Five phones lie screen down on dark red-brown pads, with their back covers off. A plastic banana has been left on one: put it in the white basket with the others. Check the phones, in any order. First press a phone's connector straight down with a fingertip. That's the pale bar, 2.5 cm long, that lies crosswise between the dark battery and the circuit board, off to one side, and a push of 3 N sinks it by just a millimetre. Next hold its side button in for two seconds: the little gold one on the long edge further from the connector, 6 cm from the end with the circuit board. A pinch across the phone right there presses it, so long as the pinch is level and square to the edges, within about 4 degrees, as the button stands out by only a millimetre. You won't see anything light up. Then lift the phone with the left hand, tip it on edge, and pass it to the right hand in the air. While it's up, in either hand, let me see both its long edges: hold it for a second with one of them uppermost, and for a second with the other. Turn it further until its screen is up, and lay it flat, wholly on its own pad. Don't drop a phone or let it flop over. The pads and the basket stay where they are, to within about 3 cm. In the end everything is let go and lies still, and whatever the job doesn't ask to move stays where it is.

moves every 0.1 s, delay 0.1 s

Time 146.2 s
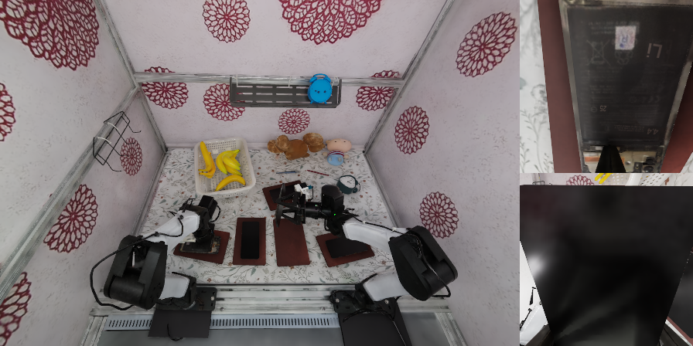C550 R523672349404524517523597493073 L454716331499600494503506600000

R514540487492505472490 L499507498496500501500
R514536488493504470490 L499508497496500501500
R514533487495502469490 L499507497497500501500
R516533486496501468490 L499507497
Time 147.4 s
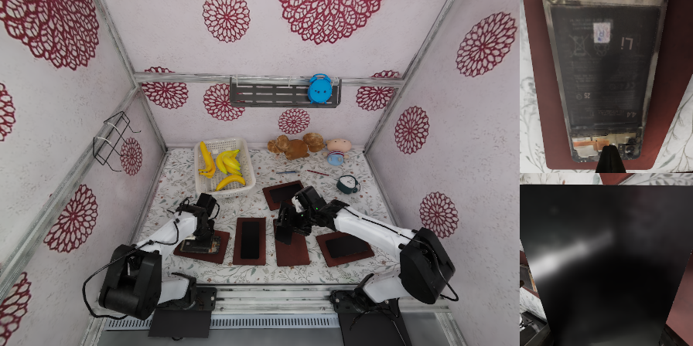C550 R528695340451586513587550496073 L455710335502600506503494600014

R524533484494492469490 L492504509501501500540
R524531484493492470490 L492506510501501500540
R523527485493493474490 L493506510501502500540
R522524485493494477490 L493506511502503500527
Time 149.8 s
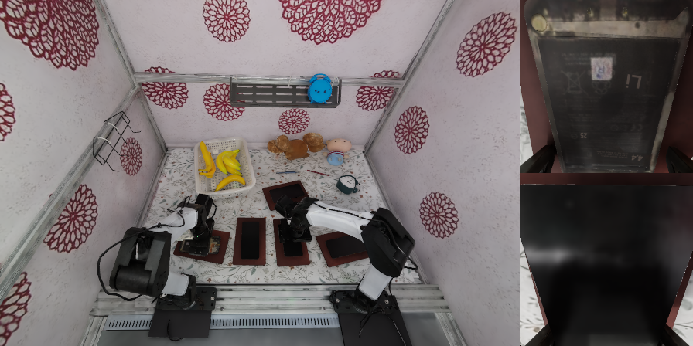C550 R536711333494600498599506510073 L451718334500600494503506600091

L501501500
hold
R498502500 L501500499500500500460
R496504500499499499490 L501498499500500500460
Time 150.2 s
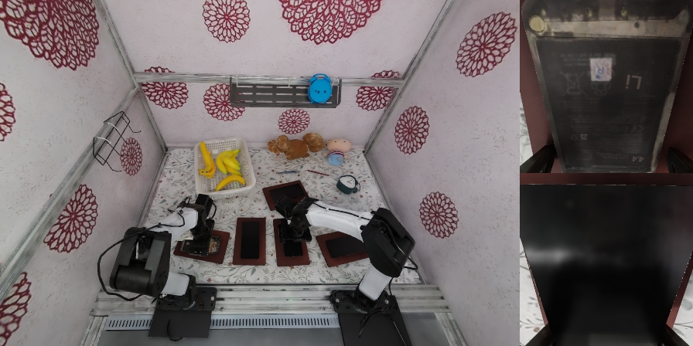C550 R536711333494600498599506510073 L451719334500600494503506600074

R497507499498499498490 L500498498499500500460
R498509499498500498490 L500499499500500500460
R500509498498500498490 L500499499500500500460
R500509498498500498490 L500499499500500500460
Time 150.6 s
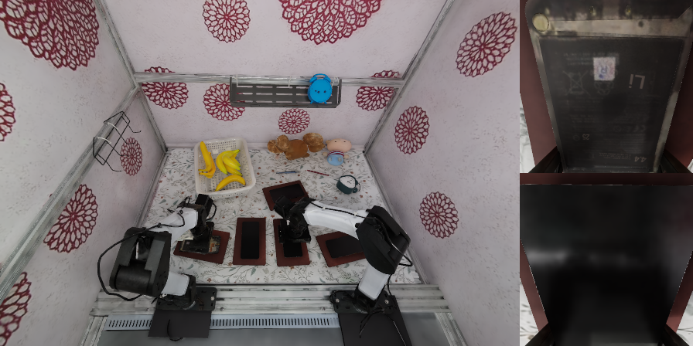C550 R536713333496600496600504509073 L451719334500600494503506600073

R500509498498500498490
R500508498498499498490
R500506498
R499505498499499499490
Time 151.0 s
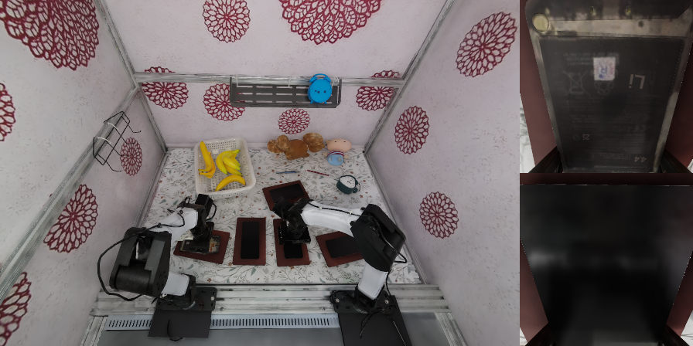C550 R537715333498600494600502509073 L451719334500600494503506600073

R499505499
R499505499
R500505498
R499505498
R500505498499499499520
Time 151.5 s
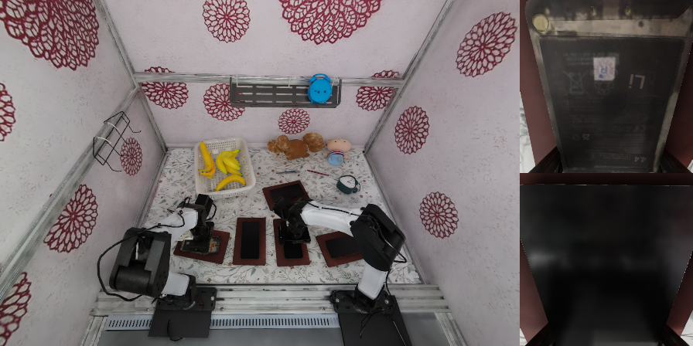C550 R537715333499600494600502509073 L451718334500600495503505600073

R499505499499499499520
R500505498499499499518
R493506498499499503500
R493506498499499503500
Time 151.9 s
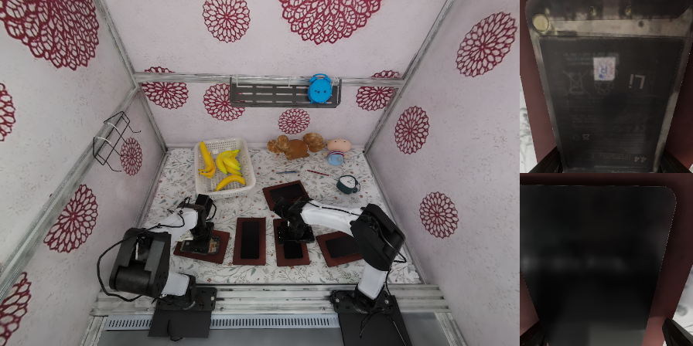C550 R539715333503600494600498508091 L451718334499600494503506600073

R493506498499499503500
R493506498499499503500
R493506498499499503500
R491498500501499505500
R489491502503499507500
R486480504506499510500
R484470506508499513500
R486461507508499514500
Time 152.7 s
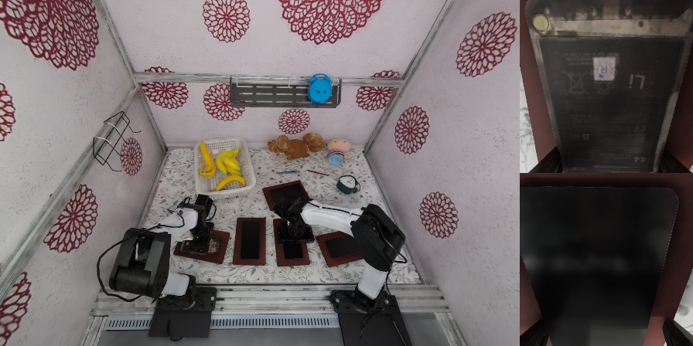C550 R537713333498600496600502509091 L451718334499600494503506600073

R492456507506501512500
R496460512504502516500
R498463518503504522500
R501467522503505526500 L501493506505500499490
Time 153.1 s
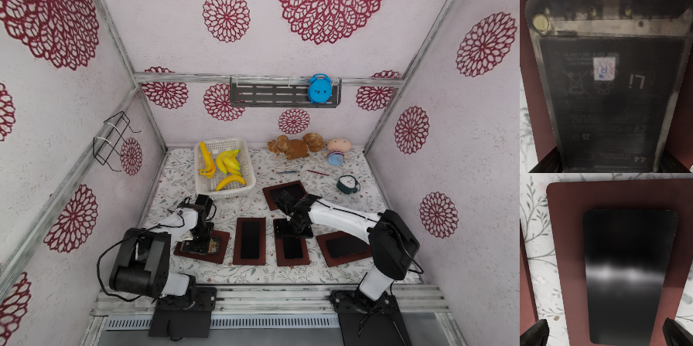C550 R534703336484599501599516507091 L451718334499600494503506600073

R499469523504504529500 L502486510510500498490
R495472521505502530500 L503476515515500497490
R491472522505501531500 L503470516518500497490
R490470524506501532500 L504470512514500497490
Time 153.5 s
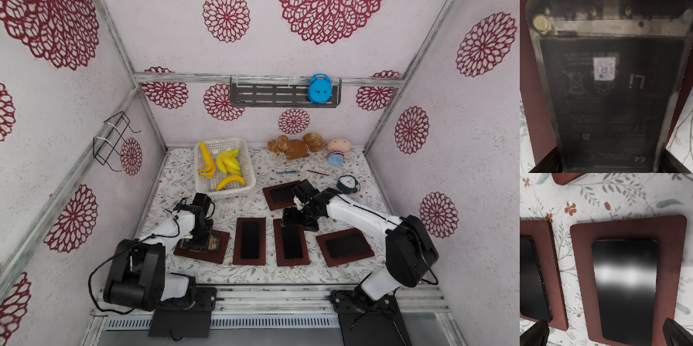C550 R536696344461592505592539499091 L451712337502600508503492600073

R489467525507501533500 L506470508509501497490
R490466525508501534500 L517474508509504494490
R489464525509501534500 L529475512514507490490
R489462525510502534500 L538476515518510487490
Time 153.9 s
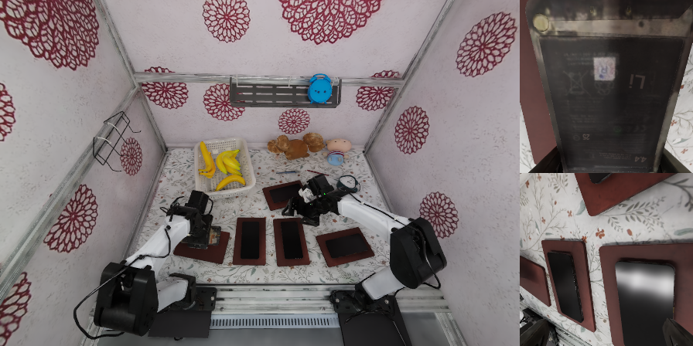C550 R536691352438578510578563494091 L455704339506598519507481598073

R489460525510502534500 L540477518520510485490
R489459525510503534500 L541481519520511484490
R490457525510503534500 L542482520520511484490
R490458523510502532500 L544480522522512483490
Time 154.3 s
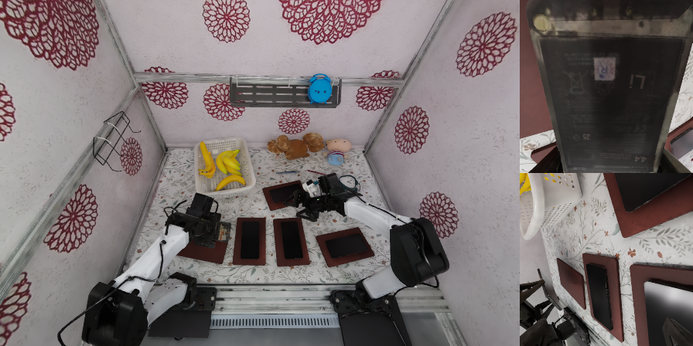C550 R535685359420557517557582492091 L466698342522592533514463592073

R491460522510502530500 L545476525523513482490
R491464520509502527500 L545474526524513482490
R493468518509501524500 L546471527525514481490
R494468516509501523500 L547469526526515481490
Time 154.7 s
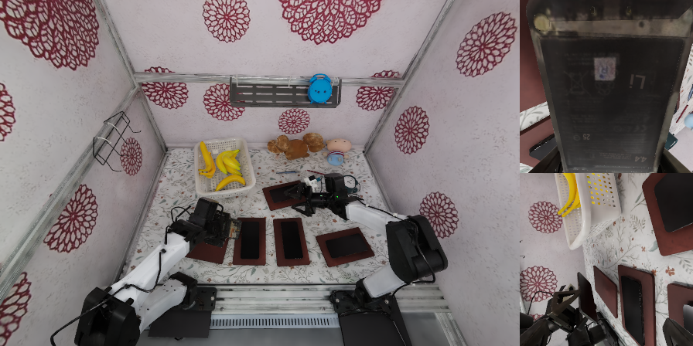C550 R533680365410536523535593492091 L478695345538581544519447582073

R495467515509502522500 L548466526527516481490
R494468513509502521500 L548463526528517481490
R494468512509502520500 L549462526529517481490
R493468509510501518500 L548461525529518482490
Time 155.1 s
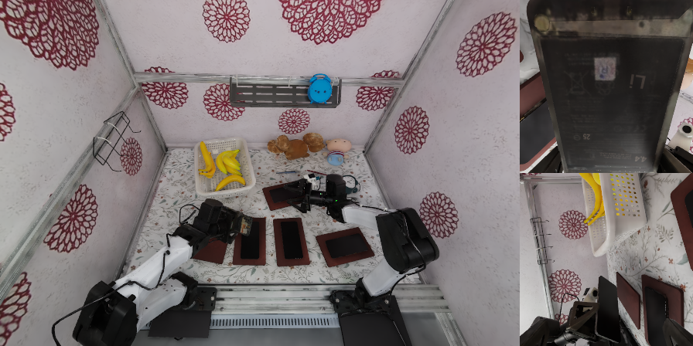C550 R531676370406520528518598492091 L490692350555567550520431570073

R492469506510501516500 L547459523529518482490
R493471503509501514500 L546456522530518481490
R492475500509501511500 L545455520531518481490
R493479498508501509500 L545454518531519481490
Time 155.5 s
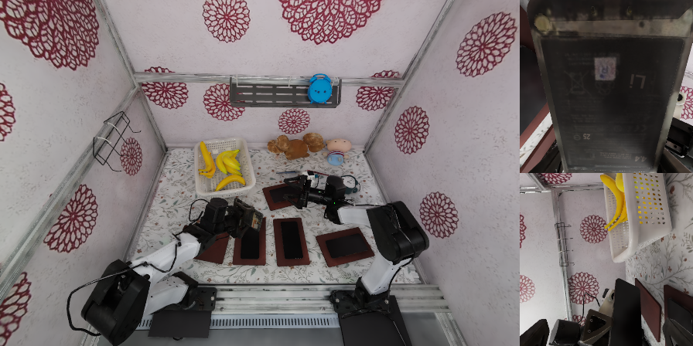C550 R529672373405507529506600494091 L501688355570552550520419555073

R493482498507501507500 L544452517532519481490
R494484498506501506500 L541451515532518482490
R494487497506501504500 L538450512531517483490
R497488498506501503500 L533448511530515483490
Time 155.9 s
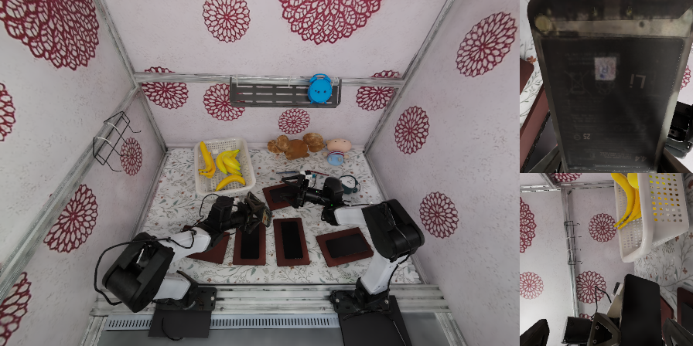C550 R526670372405503530502600495091 L512687358581537545518411541073

R499488498506501503500 L530447510529513484490
R502489499506501502500 L526449509527511485490
R502490499506501502500 L523453507525510487490
R502491498505501502500 L519457506523509488490
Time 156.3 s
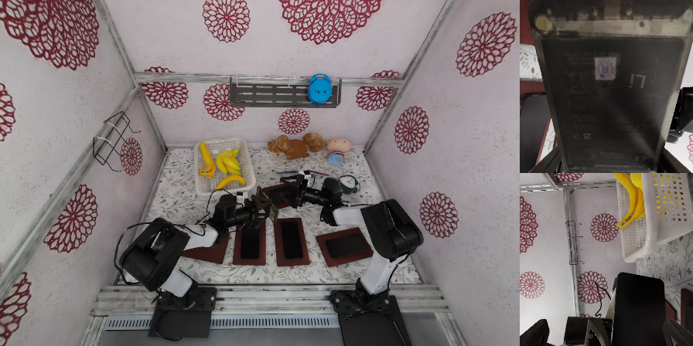C550 R526670372405502530501600495091 L519681360588525541513405528073

R502491498506501502500 L517461505521508489490
R502492498505501502500 L515464504520507490490
R501493499504501501500 L515466503519507491490
R501494499 L515466503519507491490
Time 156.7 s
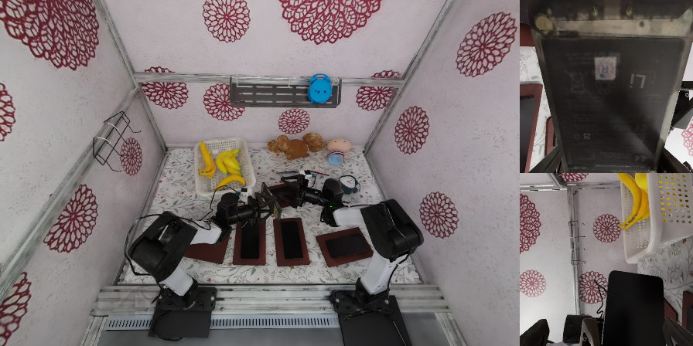C550 R526669372405500531500600499091 L521679361590519539511403523073

R500496499 L515466503519507491490
R500497499 L512468502517506491490
R500496499 L508471501516505492490
R500497499 L506472501515504493490
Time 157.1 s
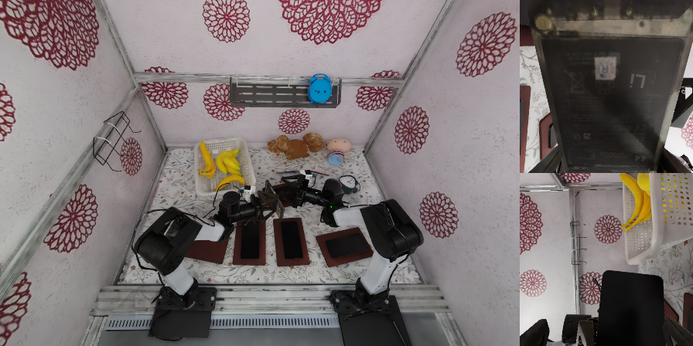C550 R526669372405500531500600499091 L524677362592514536509402518073

R500497499 L505473501514503494490
R500497499 L505474501513503494490
L505475502513502494490
L504477502512502494490
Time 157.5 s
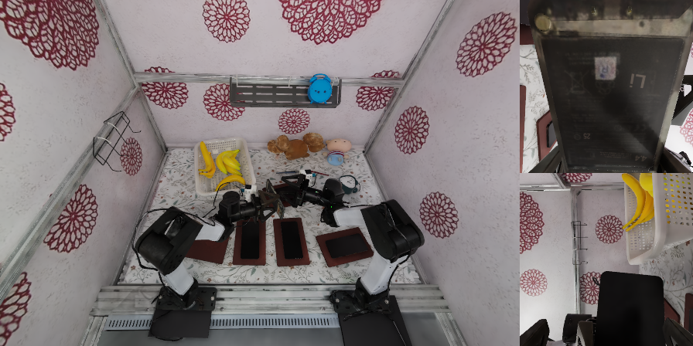C550 R526667372405499531499600501091 L525675362593512535507401514073

L503482501510501495490
R500502500 L501486500507501496490
L500490500505500497490
R500502500 L500493500503500498490
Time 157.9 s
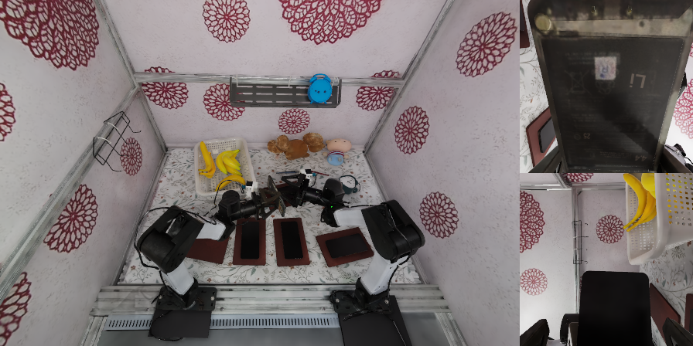C550 R526667372405499531499600501091 L526671362594506534504400506073

L500497500
hold
R500502500
R500502500 L500502500
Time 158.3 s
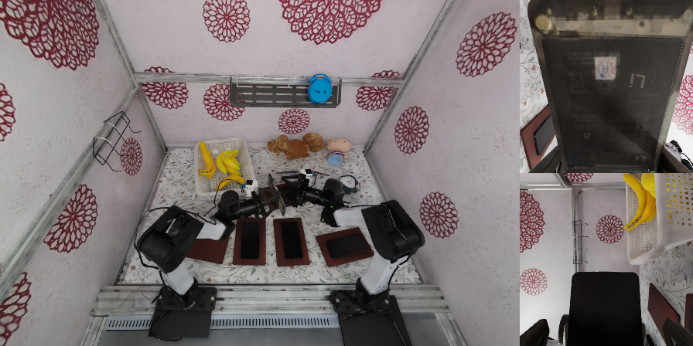C550 R526667372405499531499600501091 L526669362594504535503400504073

L500502500
L500502501
L500502501
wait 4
R495501497500498500500
R490501494
R487501492500497500500
R488500493
R491501496500499500500
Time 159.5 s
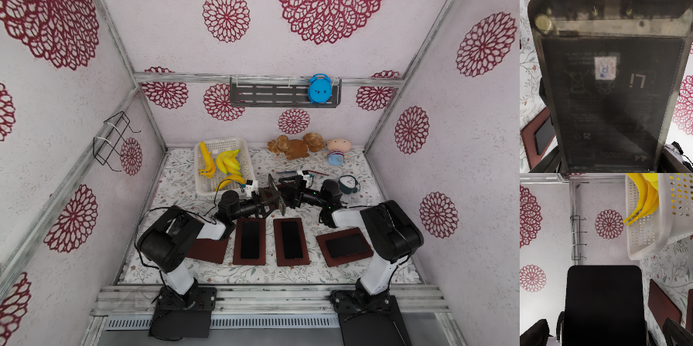C550 R523668369404499528500600501091 L526670362594504535503400505073

R493500498
R494500498500500500500
R494501498
R494500497500499500500
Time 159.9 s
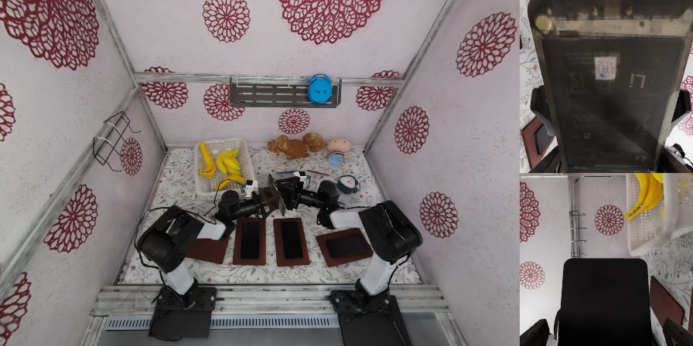C550 R520668367404499526500600501091 L526670362594505535503400505073

R494500497
R496500498
R498500500
hold
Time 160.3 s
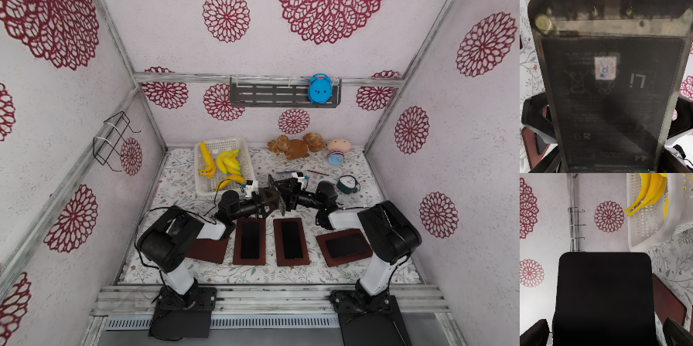C550 R519668366403499525500600501091 L526670362594505535503400505073

R500500502
hold
hold
hold
hold
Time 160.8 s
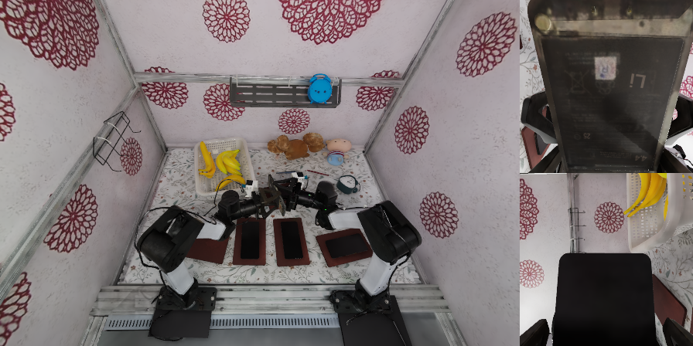C550 R519668366403499526500600501091 L526670362594505535503400505073

hold
R500500501500500500460
R500500500500500500460
R500500500500500500460
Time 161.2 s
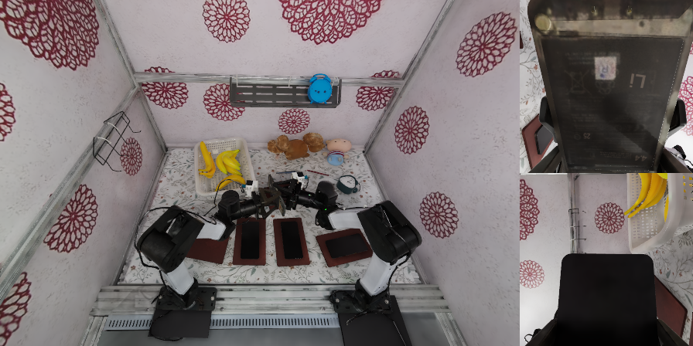C550 R519668367403499526500600501073 L526670362594505534503400506073

R500501500500500500460
R500501500500500500460
hold
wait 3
L500499499501500500520
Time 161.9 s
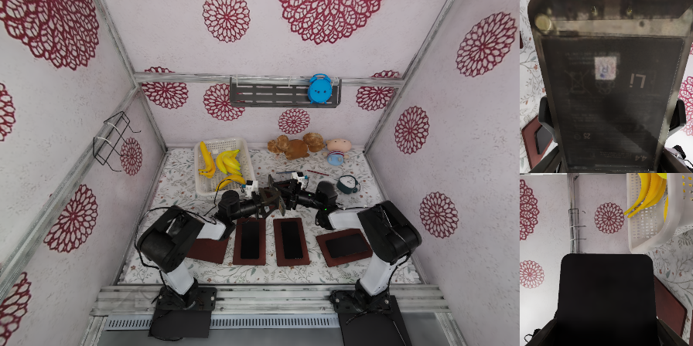C550 R519668367403499526500600501073 L526670362594505534503400506073

L499498499500500500520
L499498499500500500518
hold
L490503496
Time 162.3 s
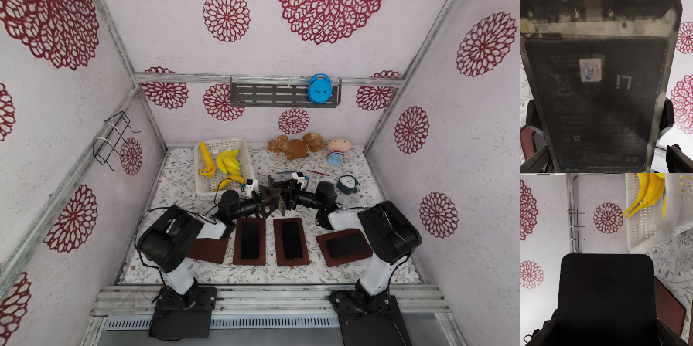C550 R519668367403500526500600500073 L526669362594504535502400504091

L482503494
L469504490
R500498501 L459505488
L459494492
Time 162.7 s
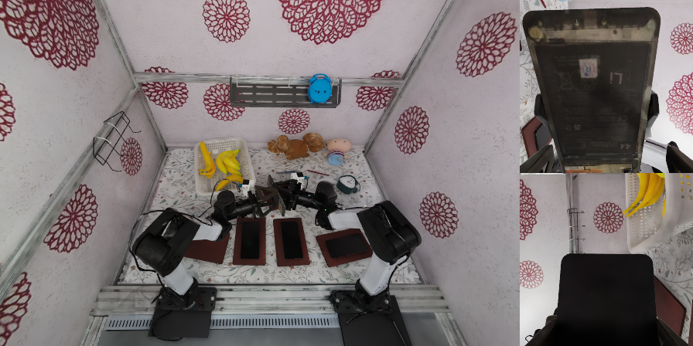C550 R518668366403500526500600500073 L518668362593503536502400504091

L465483494498503501500
R500498501 L479487494497504502500
R500498501512500497490 L489486499495504503500
R500498501522500494490 L496482505493504503500
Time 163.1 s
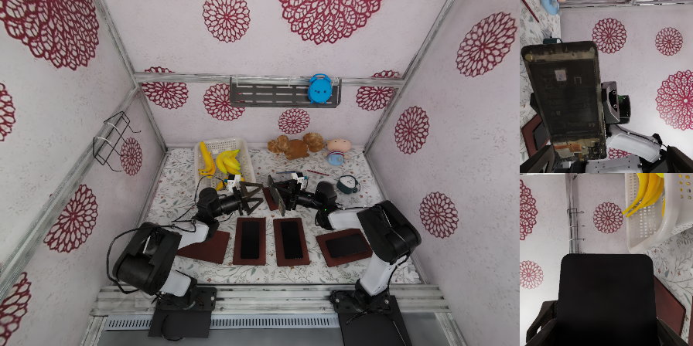C550 R518669366403500526500600502073 L510659362593500536500400499091

R500498500528500492490 L496479509493502503500
R500497501537500489490 L497475511493501503500
R500497501545500487490 L499476511492501503500
R500497500547499487490 L500480512491501503500
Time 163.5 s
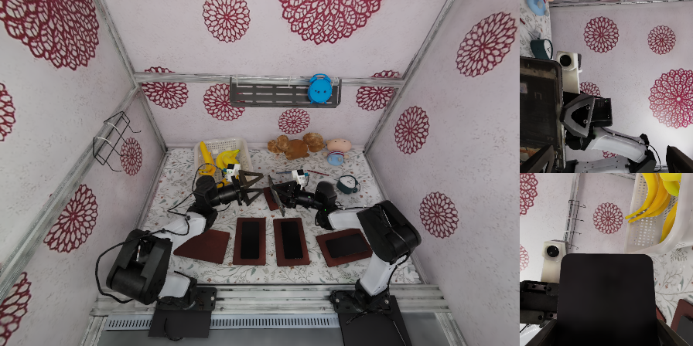C550 R518670366403501525509594532073 L510646366594499535500400497091

R500497501553499485490 L501479513491501503500
R500497500558499483490 L502478513491500503500
R500497500553499485490 L502482511491500503500
R500497500559499483490 L503486512491500503500
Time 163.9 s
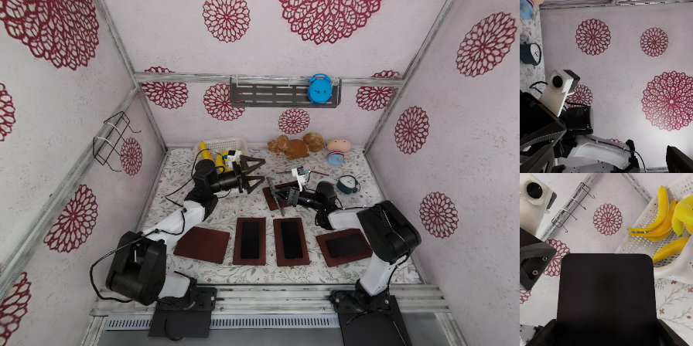C550 R518673365403503525521564574073 L511633370594499535500400496091

R500497500566499481490 L505490513490500503500
R500497500574499478490 L507492514490500503500
R500497500578499477490 L508494513490500503500
R500497500580499477490 L508499511490500503500
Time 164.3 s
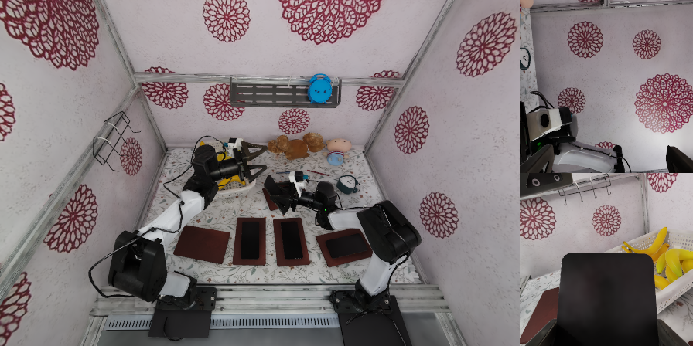C550 R519676367403504526526501597073 L512624374594499534501400497091

R500498500581499476490 L508502509491500503500
R500497500580499477490 L508506508491500503500
R500497500579499477490 L508507508491499502500
R500497501573499479490 L507508508492499502500
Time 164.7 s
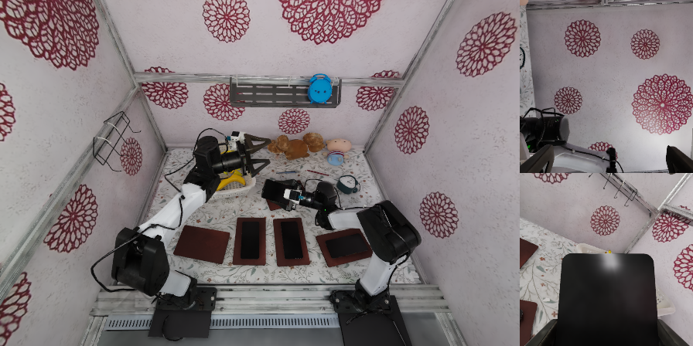C550 R520677371404505528516429568073 L515620375594501533501400499091

R500497500568499480490 L507508508493498502500
R500497500557499484490 L507509508493498502500
R500497500548499486490 L507509507493498502500
R500497500531500491490 L508510506493498502500
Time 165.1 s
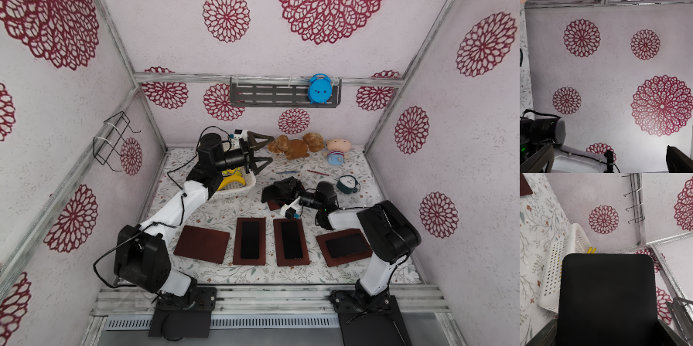C550 R521675374405505530500401516073 L517618376594501533501400499091

R500497500518500495490 L508511506493498502500
R500497501509500498490 L506511506494498502500
R500497500504500499490 L503512507494498502500
R500497500 L501512507494498502500
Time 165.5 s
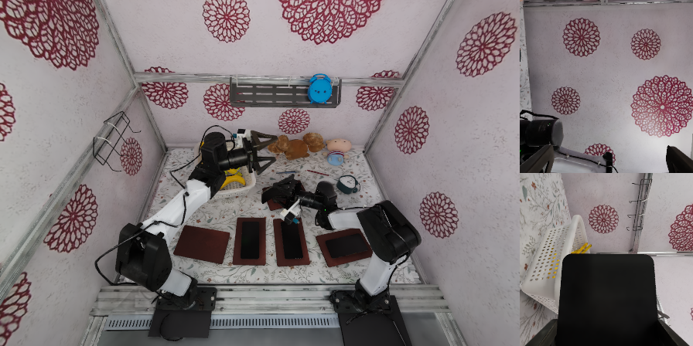C550 R521675374405504530496400501073 L519618376594501533501400500091

R500497500 L500512506494498502500
R500497500 L500512505494499502500
R500498500 L500511505494499502500
R500497500 L500510504495499502500
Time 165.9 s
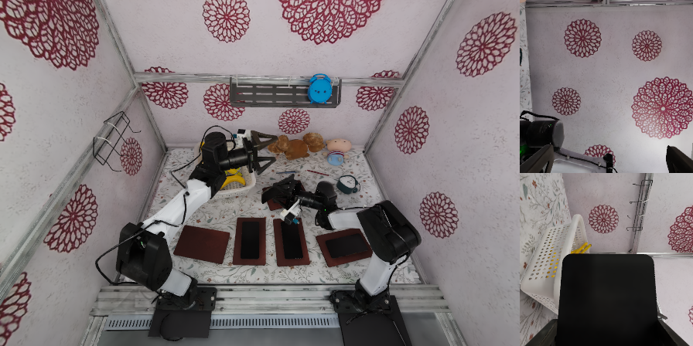C550 R521675374405504530495400500073 L519619377594503533502400502091

R500498500 L500507503496499501500
R500498500 L500503501
R500498500
R500498500
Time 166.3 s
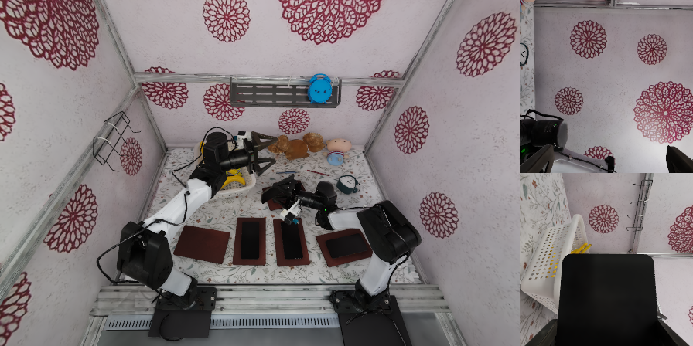C550 R521675374405504530495400500073 L519621377594505534503400506091

R500498500
R500498500
R500497500
R500497500
R500497501
R500497501
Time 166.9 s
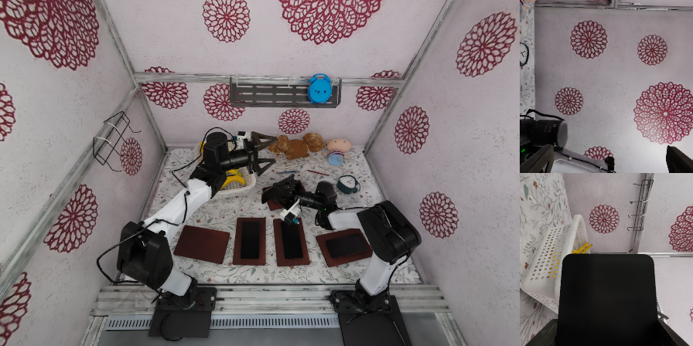C550 R521675374405505530495400501073 L519621377594505534503400506091

R500498501
R500498501
R500498501
hold
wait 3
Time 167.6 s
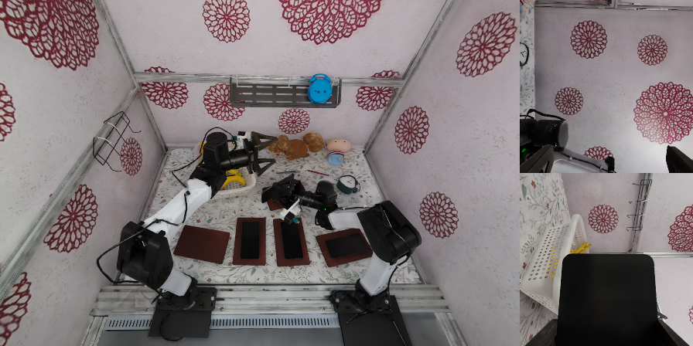C550 R521674374405504530495400500073 L519621377594505534503400506091

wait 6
R495502497496499500490
R489504495492499500490
R480508491484500500490
R472511488478500500490
R468514487474501499490
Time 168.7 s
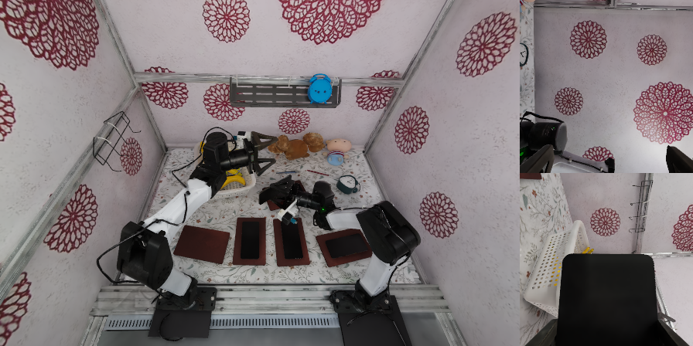C550 R515676371404507528496401511073 L519621377594505534503400506091

R467516488471503498490
R468519489470504497490
R468521490469505496490
R468523490468506495490
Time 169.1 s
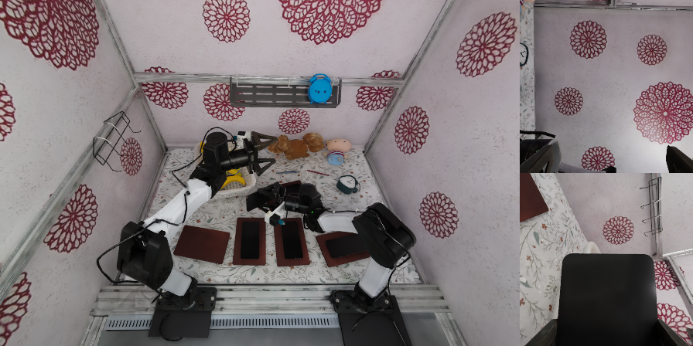C550 R504679365404516524494407536073 L519621377594505534503400506091

R468525490468507494490
R467530489467507492490
R466535489467507491490
R466540489466508489490
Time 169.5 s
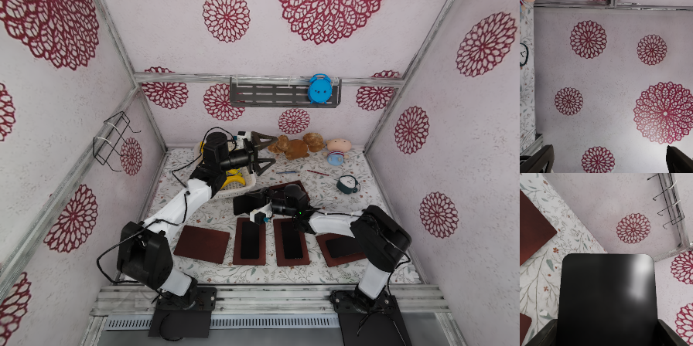C550 R492680359406525523493420560073 L519621377594505534503400506091

R466543488466508488490
R466543487467509487490
R466542486468510487490
R466542485470510486490
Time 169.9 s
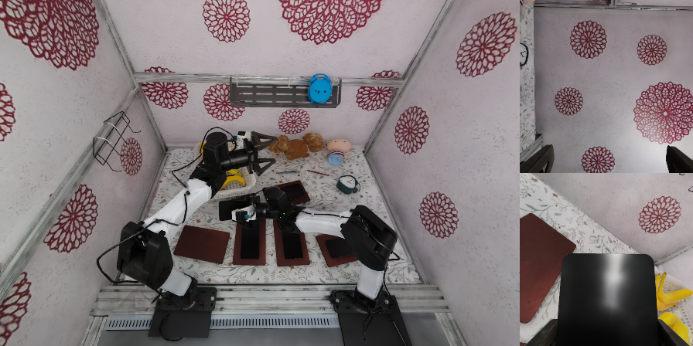C550 R480686353410539519491441580073 L519621377594505534503400506091

R467543485470511485490
R468544485472511484490
R469546485473512483490
R470547484474512482490
